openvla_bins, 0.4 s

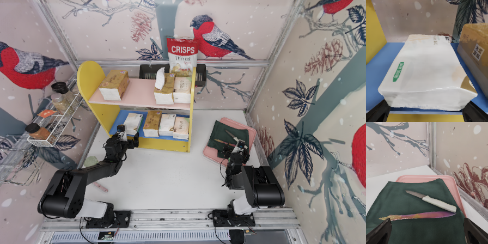R 316 148 897, 39 -56 73, 91 34 -22, 94. L -314 71 898, 9 -57 81, 100 8 -5, 92. Camera 899, 0 -64 -77

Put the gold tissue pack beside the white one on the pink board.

128 128 128 128 128 128 255 135 153 85 142 112 107 255
